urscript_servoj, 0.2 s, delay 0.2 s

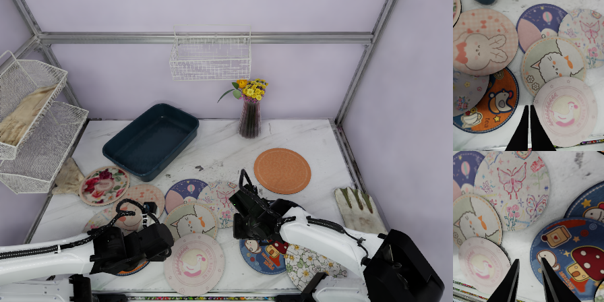R joints 43 72 39 -35 3 43, 200 -122 71, 31 22 -93, 5 -98 -21, 30. L joints -66 65 34 -40 -26 -59, 158 128 77, 51 -10 -86, -5 -100 8, 0. Camera -129 -74 824, 64 1 -76, 0 -100 0
servoj([0.7531, 1.2555, 0.6862, -0.6126, 0.0518, 0.7438]) # right
rq_move(171) # right
servoj([-1.1500, 1.1324, 0.5989, -0.7019, -0.4527, -1.0382]) # left
rq_move(255) # left

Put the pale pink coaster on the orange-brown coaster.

servoj([0.8696, 1.3226, 0.7458, -0.7163, -0.0697, 0.8907]) # right
rq_move(172) # right
servoj([-1.2711, 1.2472, 0.6116, -0.6949, -0.3647, -1.2258]) # left
